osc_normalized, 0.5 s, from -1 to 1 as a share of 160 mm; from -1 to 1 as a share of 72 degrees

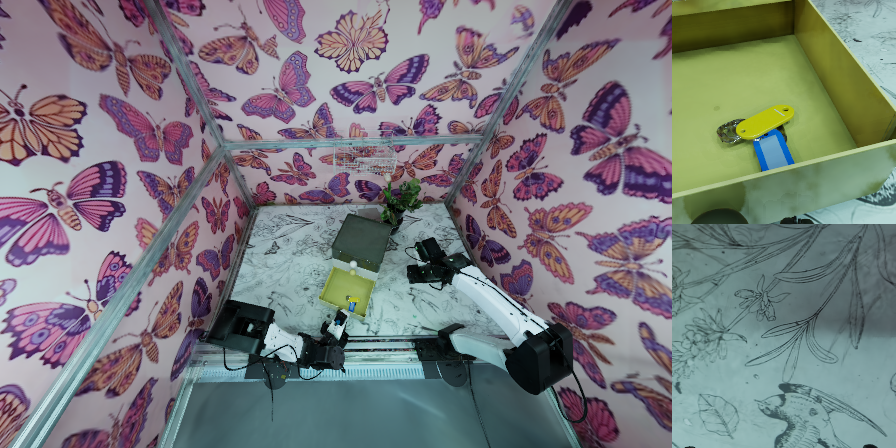R 233 -238 121, 32 1 -95, 5 -100 1, 70. L 93 50 48, 73 -56 -38, -61 -79 -1, 0. Camera -113 69 877, 63 1 -77, -1 -100 -3

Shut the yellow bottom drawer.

[0.000, 0.000, 0.000, 0.000, 0.000, 0.000, -0.51, 0.207, -0.152, 0.044, -0.050, -0.021, 0.012, 1.00]
